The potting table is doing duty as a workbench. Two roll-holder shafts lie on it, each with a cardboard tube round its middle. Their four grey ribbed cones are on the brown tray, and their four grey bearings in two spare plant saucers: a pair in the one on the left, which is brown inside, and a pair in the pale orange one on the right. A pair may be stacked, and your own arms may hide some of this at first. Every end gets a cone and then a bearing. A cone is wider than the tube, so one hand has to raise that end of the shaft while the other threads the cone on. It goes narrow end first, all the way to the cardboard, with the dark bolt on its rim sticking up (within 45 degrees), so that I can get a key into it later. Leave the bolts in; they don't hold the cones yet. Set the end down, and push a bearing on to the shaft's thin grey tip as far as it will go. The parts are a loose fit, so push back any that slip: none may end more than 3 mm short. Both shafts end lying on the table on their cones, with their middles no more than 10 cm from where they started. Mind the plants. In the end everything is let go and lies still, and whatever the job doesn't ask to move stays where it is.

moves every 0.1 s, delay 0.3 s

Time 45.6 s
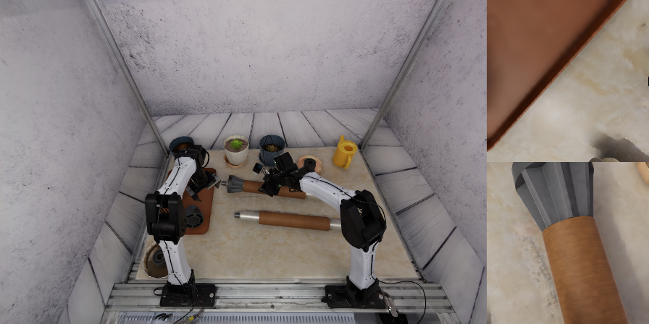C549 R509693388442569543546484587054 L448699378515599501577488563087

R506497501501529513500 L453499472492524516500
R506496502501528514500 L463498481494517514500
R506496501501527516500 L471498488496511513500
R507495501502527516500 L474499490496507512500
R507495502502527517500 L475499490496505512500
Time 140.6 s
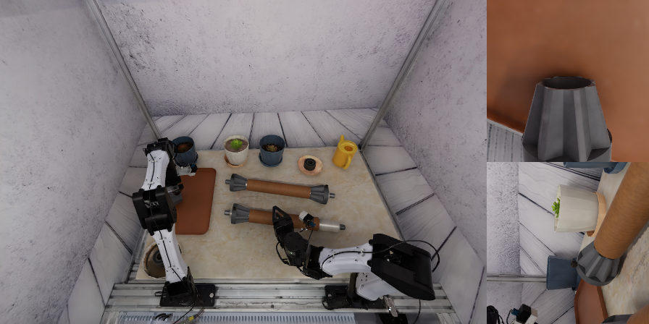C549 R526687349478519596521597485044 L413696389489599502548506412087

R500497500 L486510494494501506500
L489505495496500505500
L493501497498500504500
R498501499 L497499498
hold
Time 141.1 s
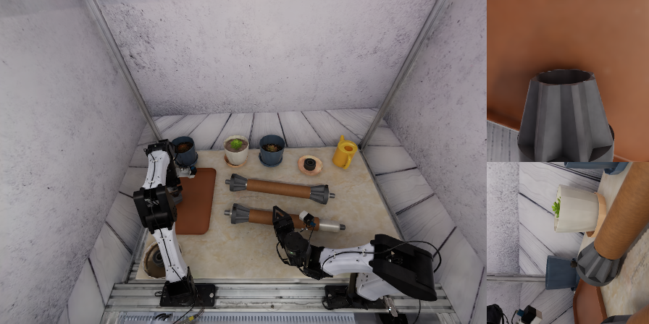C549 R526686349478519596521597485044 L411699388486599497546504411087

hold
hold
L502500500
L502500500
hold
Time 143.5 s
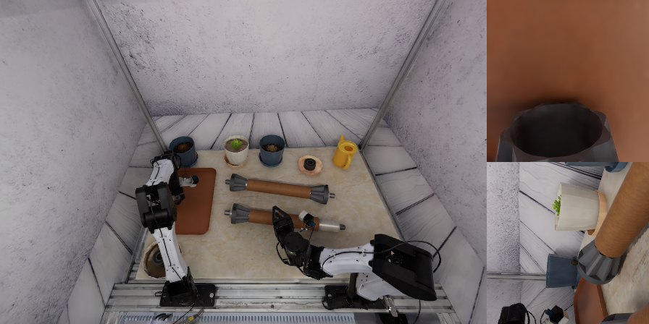C549 R526686349477519595521597486044 L408716387482598495546504412087

L499507500
L499506500
L499506500
L499505500
L499504500
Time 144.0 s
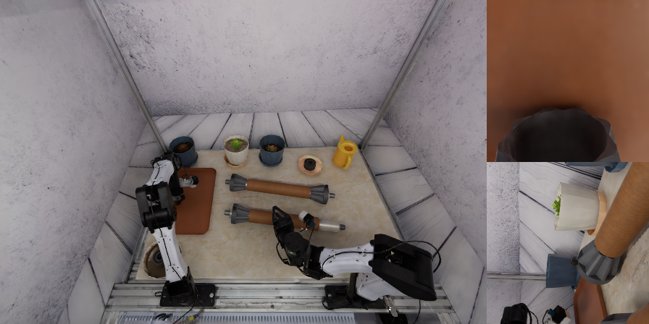C549 R526686349477519595521597486044 L408717388482598496547505412087

L500502500
hold
hold
hold
L500500500500501500476
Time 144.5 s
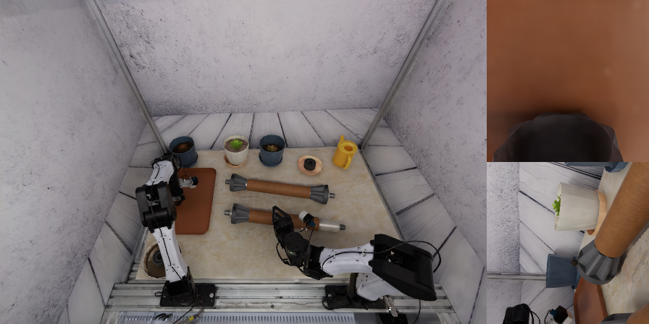C549 R526686349477519595521597486044 L407719387483598495548504412087

L500500500500501500476
L500500499499501500484
L500500499500500500484
L500500499500500500484
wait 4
L500486500503500500490
L500472500507500501490
L500459501510500502490
L501446501513500502490
L504437506516497503490
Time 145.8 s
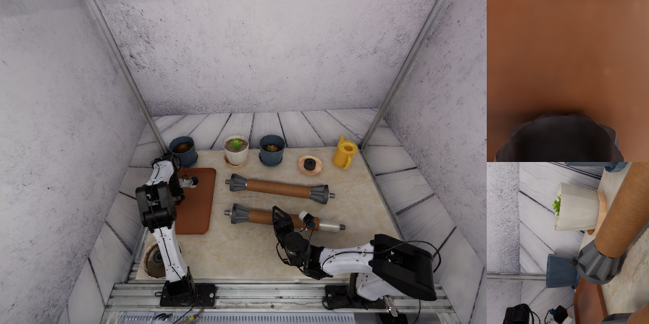C549 R526686349477519595521597486044 L407719388483598496548505412080

L507432510519494503490
L516438512519488501490
L525446513518483499490
L534453515517480496490
L539455517518477494490
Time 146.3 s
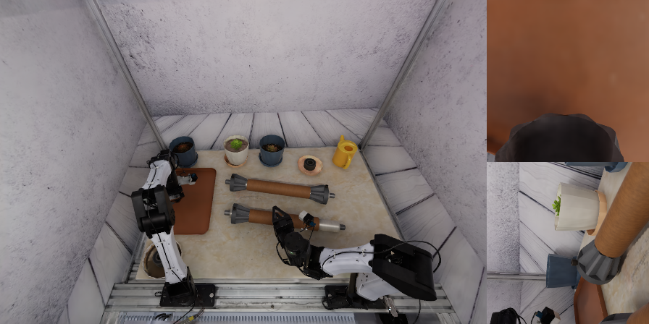C549 R526686349477519595521597486044 L409710387485599504551511415080

L539452518519474493490
L537448519520472493490
L537446518520472493490
L538447517520471492490
L539449514519471491490
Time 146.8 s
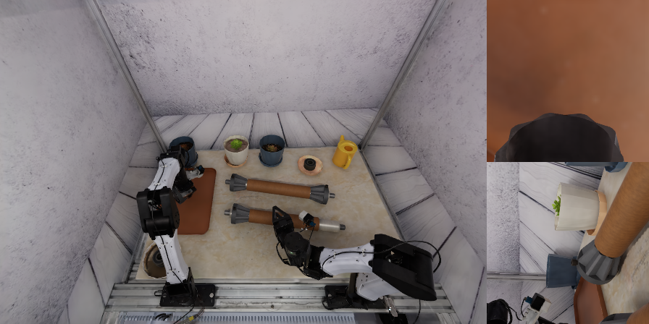C549 R526686349477519595521597486044 L423705389490599508570513430080

L539450512518471490490
L540450511517471489490
L540450510516471488490
L541449510516471487490
L542450509515471486490
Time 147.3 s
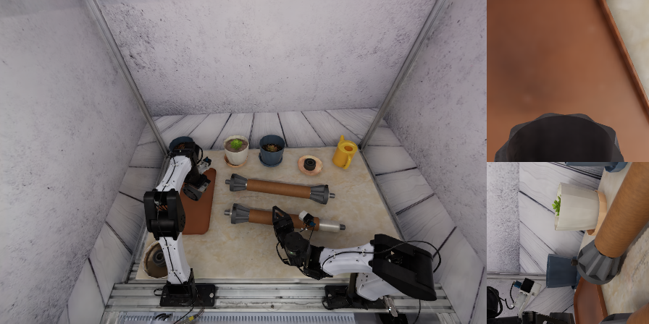C549 R526686349477519595521597486044 L438701391495599513589510456080

L543450507514471485490
L543451506514471485490
L544451505513471484490
L544451504513472484490
L544451504513472484490
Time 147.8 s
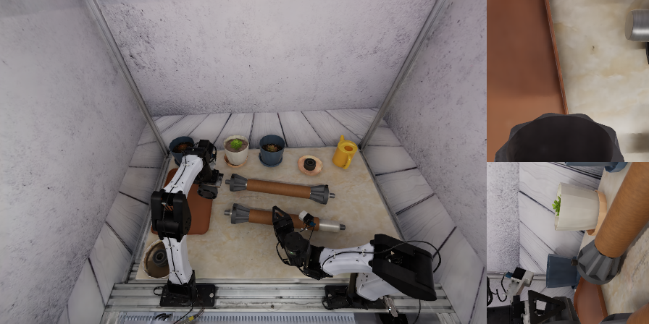C549 R526686349477519595521597486044 L453698391502599515599500488080

L544451503513472483490
L545451503512471483490
L545451503512471482490
L545453502511471482490
L545453501510472481490
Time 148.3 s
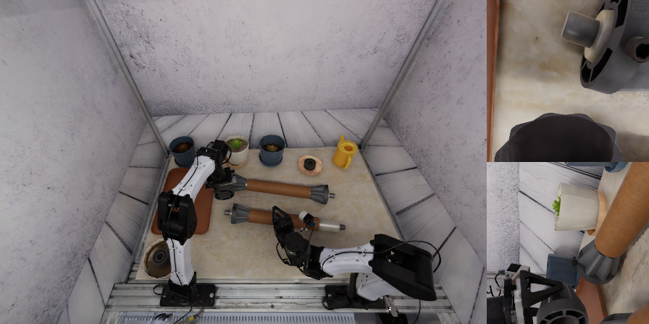C549 R526686349477519595521597486044 L468695388509598517597488519080

L545453499509472481490
L546453498507472480490
L544453497507473481490
L540454498507476481490
L534457500507479483490
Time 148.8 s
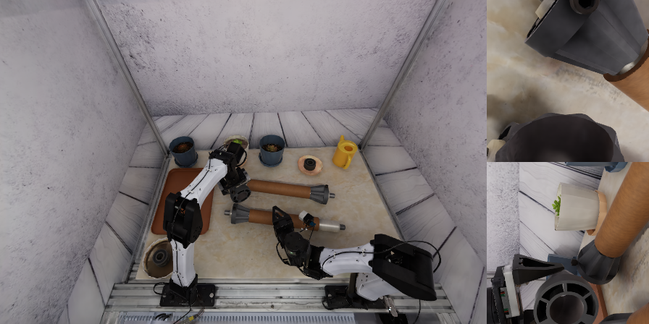C549 R526686349477519595521597486044 L483695383514597518584479550079

L524457504508485486490
L521458505509488487490
L520458506509490488490
L522458505510491488490
L523458505510492488490
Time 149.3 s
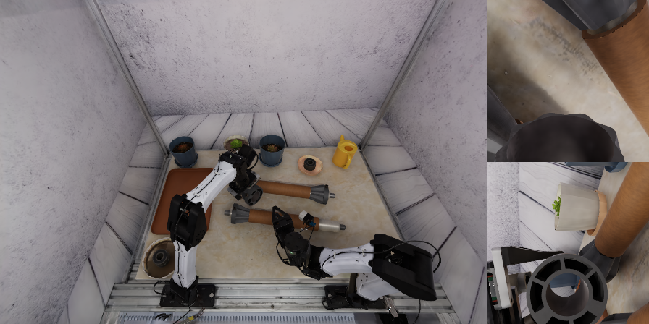C549 R526686349477519595521597486044 L493694379519597517567474570079

L522458505510493488490
L520458506510494488490
L520459506510494488490
L519459507510495488490
L518459507511496489490
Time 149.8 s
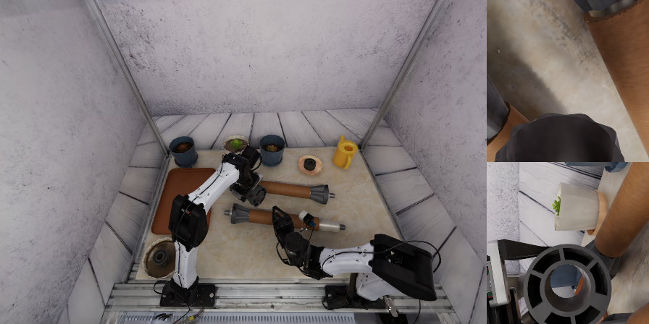C549 R526686349477519595521597486044 L497694377521596517558474577079

L515459508511498490490
L513459509512499491490
L512459509512499491490
L512459509512500491490
L512459509512500491490
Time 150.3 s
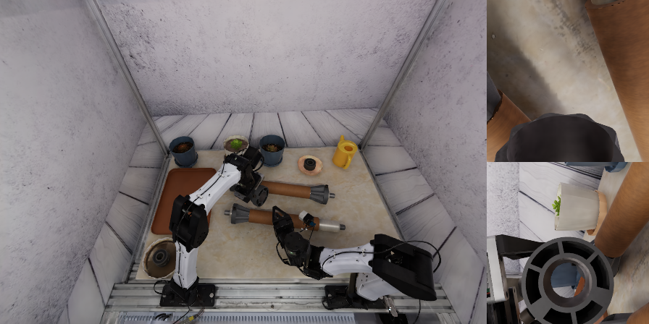C549 R526686349477519595521597486044 L499694376522596517554473580079

L511461508511500492490
L508468507509500493490
L504482504505500496490
L501498502
L500508501
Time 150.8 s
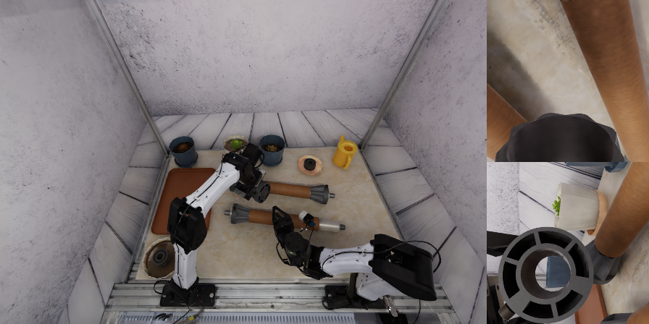C549 R526686349477519595521597486044 L501686377527593524552465578079

L500509501
L500509501
L500509501
L500509501
L500509501
L500508501
L500505500
L500502500
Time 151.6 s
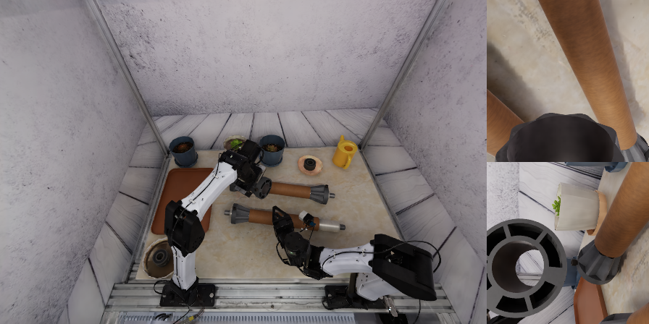C549 R526686349477519595521597486044 L502682378530591528550460577079

hold
hold
R498500515
R495500529500498499500
R493499531501497500500
R485492531502495501500
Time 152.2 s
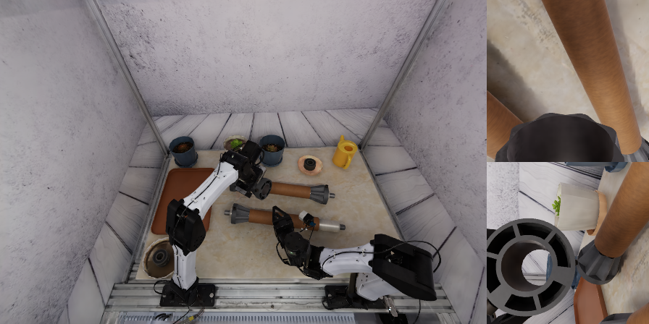C549 R526686349477519595521597485044 L502683378529592527551461577079

R480488526503494503500
R481487523503494503500
R484488521503496503500
R486490518503496502500
R485490517504496502500
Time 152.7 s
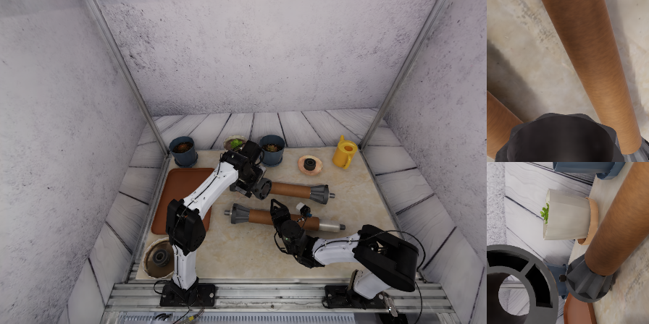C549 R525690360478523595524596483044 L502683378529592527551461577079

R488490515504497502500
R490488511503497502500
R490487510503498503500
R490487511503498503500
R491490510503498502500
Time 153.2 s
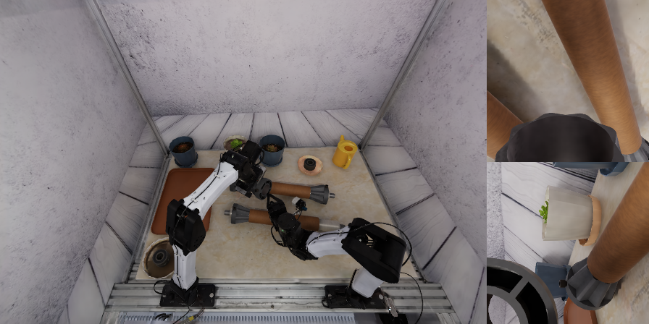C549 R523691366477523595525595483044 L502683378529592527551461577079

R492491510503498501500
R492490510503498502500
R492488509503498502500
R493488508503499502500
R494488507503499502500 L500500498
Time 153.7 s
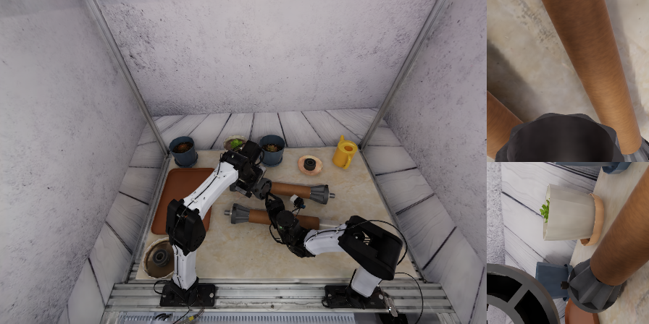C549 R521691369476523595524596483044 L502683378529592527551461577079

R494488506503499502500 L500500497
R494488506503498502500 L501500497
R494488506503498502500 L501501497
R495489505503499502500 L501500497
R495489504503499502500 L501501496
R497492501502499502500 L501501496
hold
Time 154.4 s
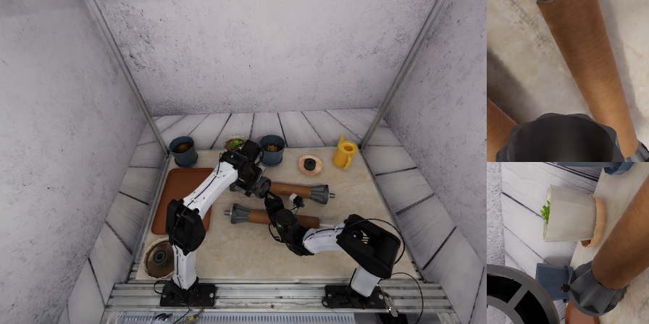C549 R521691370476522595524596484044 L502683379529591528550461577079

R502505498 L498499504
R503505498 L497499504
R503505498 L497499504
R503505498 L498499504
R502504498 L498499503
R502503499 L499499503
L500499502
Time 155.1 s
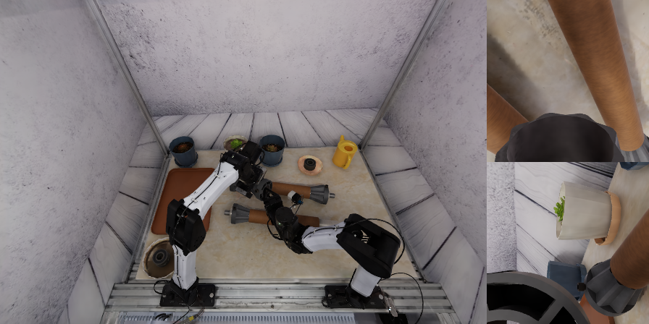C549 R519687371474519595522597487044 L503684377530592525551462577079

hold
hold
hold
hold
hold
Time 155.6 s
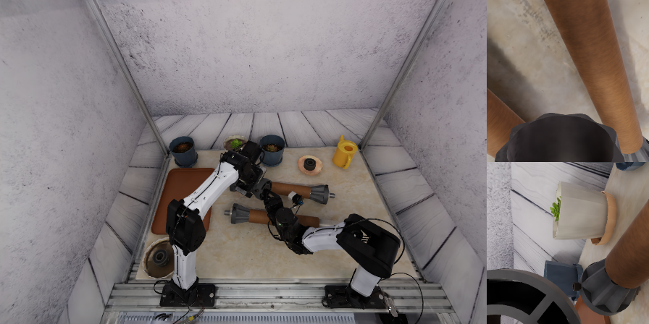C549 R519688371474519595523596486044 L503683378529592526551462577079

R500500500500500500460
R500500500500500500460
R500500500500500500475
R499500499500500499475 L499501498
R499500499500500499475 L499501498
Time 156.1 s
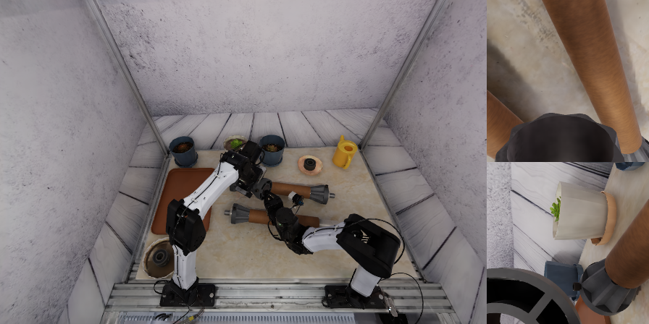C549 R519688371475519595522597486025 L503683378530592527551461577079

L499501498
L499501499
L499500499
L499500498
L499500498
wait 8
R500498500 L499503499500500500514
R500497500 L499505499500500500509
R500495500 L499505499500500500508
R499481502504500507490 L500506501
R497469503507501513490 L495502503
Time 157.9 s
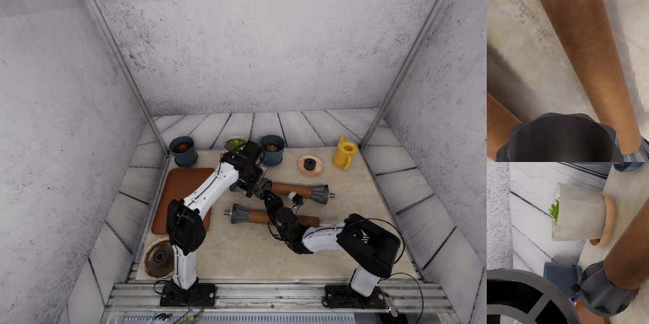C549 R520690371476522594526595484025 L503684378530592527551461577083

R495463504508501516490 L490497504
R494461504509501518490 L483489505
R495460505509501518490 L479480506
R494458505510501519490 L474473506501502502500
R494458505510501519490 L470471505500503503500
